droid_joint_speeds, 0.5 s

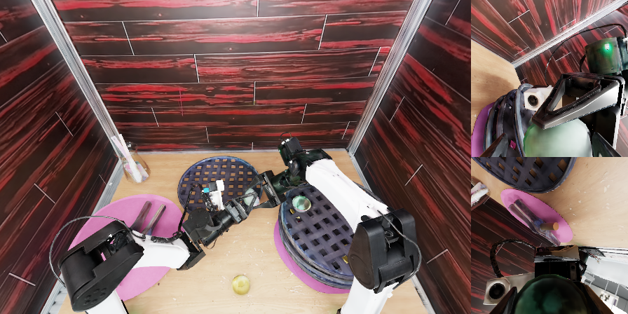R joints 18 104 92 -61 -51 74, 325 -57 210, -7 79 -61, -76 -43 -48, 58. L joints -47 101 39 68 2 -61, 324 -50 211, 65 -75 11, -42 -25 87, 76. Camera -75 -27 796, 70 3 -71, 2 -100 -3

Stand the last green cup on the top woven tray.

[-0.13, -0.11, -0.04, -0.13, 0.22, -0.32, 0.40, -0.02, -0.29, -0.23, -0.28, 0.00, 0.12, 0.19]
